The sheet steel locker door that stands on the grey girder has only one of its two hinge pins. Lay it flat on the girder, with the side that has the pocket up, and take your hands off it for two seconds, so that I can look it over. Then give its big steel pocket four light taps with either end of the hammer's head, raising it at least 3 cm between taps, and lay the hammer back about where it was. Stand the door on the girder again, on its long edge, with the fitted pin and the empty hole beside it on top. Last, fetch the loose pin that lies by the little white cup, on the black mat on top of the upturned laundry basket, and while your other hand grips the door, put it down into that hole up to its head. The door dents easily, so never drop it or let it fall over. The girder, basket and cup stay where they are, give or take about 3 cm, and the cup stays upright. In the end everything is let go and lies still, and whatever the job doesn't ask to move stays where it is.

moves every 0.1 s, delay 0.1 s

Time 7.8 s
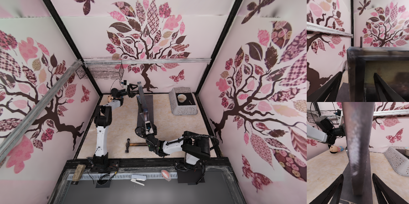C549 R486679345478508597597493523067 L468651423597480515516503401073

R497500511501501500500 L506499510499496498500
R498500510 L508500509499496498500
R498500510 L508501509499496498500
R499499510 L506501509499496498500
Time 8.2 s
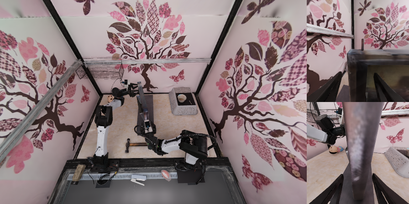C549 R485679348478508597597493522067 L471651424597479515517503401073

R500498507 L502500509499496499500
R500499505 L499501508499496499500
R501499503 L498500507499497499500
R501499503 L498500506499497499500
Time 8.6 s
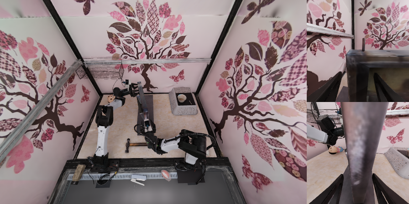C549 R484679349478507597597493522067 L472651424596479516517503402073

R501499503 L498500506499497499500
R501499503 L498500506499497499500
R501499503 L498500505499497499500
R501500502 L498500503
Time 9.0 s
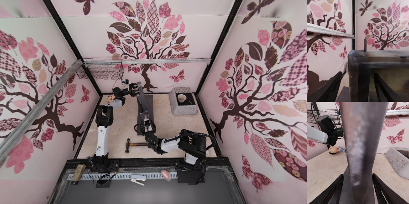C549 R484679350479507597597493522067 L472651425596478517518503402073

L499500502
hold
hold
hold
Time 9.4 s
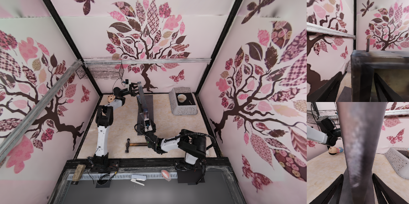C549 R484679350479507597597493522067 L472651426596478519520502402073

hold
R500501500499500500460 L500501499500500500460
R500501500499500500460 L500501499500500500460
R500501500499500500460 L500501499500500500460
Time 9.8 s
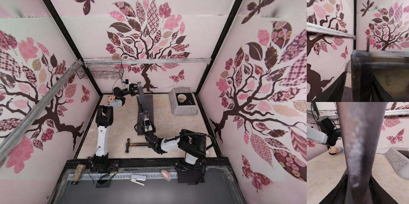C549 R485679350479507598597493522040 L472651426596478519520502402044

R500501500500500500468 L500501499500500500466
R500501500500500500468 L500500499500500500475
R500501500500500499468 L500500498499501500482
L500500498499501500482
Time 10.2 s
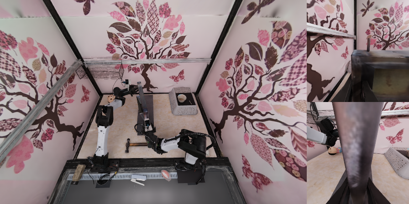C549 R485679350479507598597493521033 L472651426595478520521503402018

L500500498499501500482
R500490500501500503490 L500487497502500500490
R500479500502500506490 L499474495505499499490
R501464500502498510490 L497458493506497500490
R503449499503496513490 L494443490508495501490
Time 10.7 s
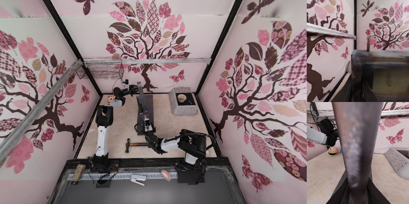C549 R485679350479507598597493521033 L472651426595477520521503402018

R505444498503492517490 L491438487507491504490
R506441497503489520490 L489433483508489507490
R508447497503485524490 L486435480509486510490
R510454497503483527490 L486443480509484513490
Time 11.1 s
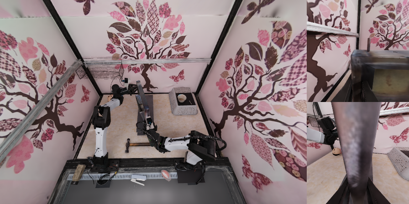C549 R486672350471509595596500529033 L469647426595485528528500404018

R512463497501481528490 L487454480507483514490
R511466497500480528490 L487461481505484515490
R510466497499480528490 L487463481504484514490
R509465496500480528490 L487460481505484514490
